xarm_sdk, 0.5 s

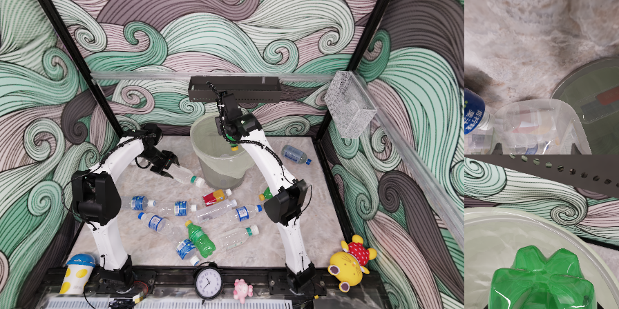R 510 -55 327, 81 9 -58, 22 -96 15, 60. L 396 180 142, 6 -43 -90, 88 -40 25, 53. Camera -127 -71 879, 64 0 -76, 1 -100 0
right.set_servo_cartesian([510.5, -54.9, 327.5, 165.9, -53.1, 24.1])
right.set_gripper_position(537)
left.set_servo_cartesian([395.6, 180.0, 142.5, 164.4, 20.7, 60.1])
left.set_gripper_position(481)

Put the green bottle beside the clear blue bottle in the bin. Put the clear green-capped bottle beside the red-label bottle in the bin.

right.set_servo_cartesian([517.1, -55.8, 238.7, 175.1, -43.1, 4.2])
right.set_gripper_position(471)
left.set_servo_cartesian([395.6, 179.8, 142.6, 164.4, 20.8, 60.1])
left.set_gripper_position(421)
